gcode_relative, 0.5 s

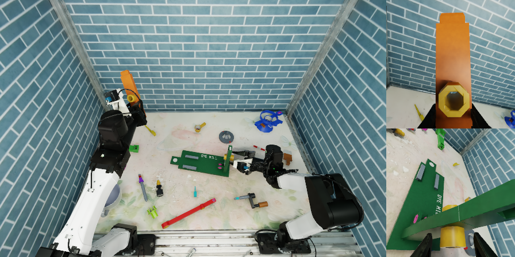R 334 -136 126, 48 82 -31, 69 -14 71, 50. L 382 261 427, 100 -6 -5, -4 -94 34, 38. Camera -126 62 903, 64 -1 -77, -1 -100 1

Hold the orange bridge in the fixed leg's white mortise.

T1 G91 G1 X-7.5 Y-13.9 Z8.6 A0.0 B-0.9 C-0.1 S50.2
T2 G91 G1 X4.0 Y-25.1 Z-15.8 A-5.4 B4.6 C-5.4 S24.3
